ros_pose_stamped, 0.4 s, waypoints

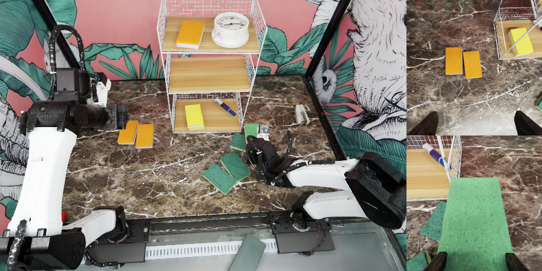R 274 -196 76, 84 -5 -55, -7 -100 -1, 53. L 261 276 299, 60 -13 -79, -11 -99 8, 79. Camera -190 38 838, 57 -4 -82, -6 -100 0
right_pose: {position: {x: 0.2738, y: -0.1962, z: 0.0758}, orientation: {x: 0.879, y: -0.033, z: 0.476, w: 0.010}}
right_gripper: {position: 0.0529}
left_pose: {position: {x: 0.2607, y: 0.2764, z: 0.2990}, orientation: {x: 0.945, y: -0.042, z: 0.321, w: 0.054}}
left_gripper: {position: 0.0791}

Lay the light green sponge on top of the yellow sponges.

right_pose: {position: {x: 0.2676, y: -0.1000, z: 0.0913}, orientation: {x: 0.878, y: -0.039, z: 0.476, w: 0.022}}
right_gripper: {position: 0.0121}
left_pose: {position: {x: 0.1652, y: 0.3803, z: 0.2006}, orientation: {x: 0.980, y: -0.040, z: 0.190, w: 0.048}}
left_gripper: {position: 0.0798}
